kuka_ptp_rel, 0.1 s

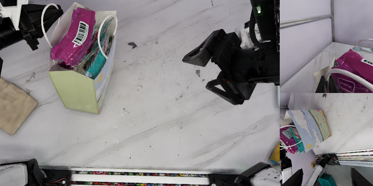R joints 29 77 104 -85 -19 68, 208 -115 347, 27 55 -79, -45 -66 -61, 76. L joints 8 75 53 15 65 12, 364 198 321, 54 -84 -6, -84 -54 -9, 4. Camera -2 -4 788, 35 1 -94, 3 -100 0

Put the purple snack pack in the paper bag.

R: GRIP(76.3)
L: PTP_REL {A1 0.66, A2 0.61, A3 -0.93, A4 3.41, A5 0.64, A6 -2.13}
L: GRIP(1.4)
